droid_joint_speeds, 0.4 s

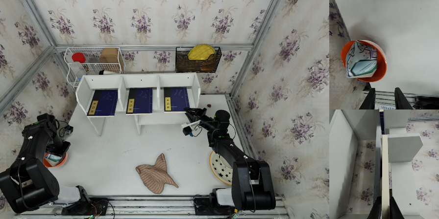R joints 0 79 39 38 -48 -90, 374 -172 258, 66 76 -1, 2 -1 100, 9. L joints 27 80 63 -65 -11 40, 212 450 123, 3 23 -97, -20 -95 -24, 25. Camera -138 -65 864, 65 0 -76, 0 -100 0

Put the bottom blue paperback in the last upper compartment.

[0.00, 0.00, -0.01, 0.00, 0.00, 0.00, 1.00, 0.00, 0.00, 0.00, 0.00, 0.00, 0.00, 0.71]
